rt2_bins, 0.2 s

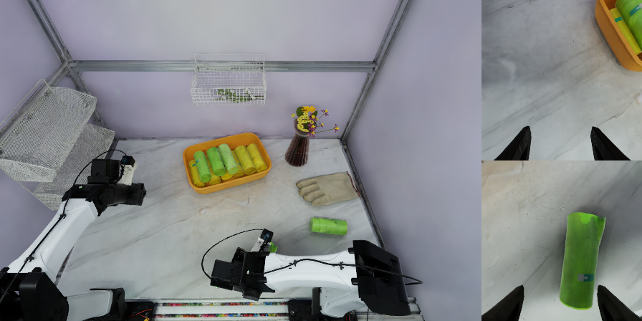R 130 -98 89, 53 -6 -85, -38 -91 -17, 73. L 337 293 167, 56 -5 -83, -9 -100 0, 58. Camera -114 -58 883, 63 -1 -77, -1 -100 0

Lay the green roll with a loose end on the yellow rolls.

0 128 127 128 127 128 128 56 128 128 128 128 128 128 98
